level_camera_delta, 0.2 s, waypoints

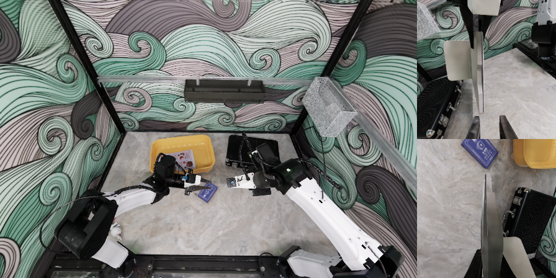R 168 618 328, -16 91 38, -10 -40 91, 14. L 3 655 336, 99 16 -6, -11 34 -93, 19. Camera 852, 1 74 67, 100 -1 0

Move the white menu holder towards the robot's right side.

R500493510509497492486 L537503507505503499499
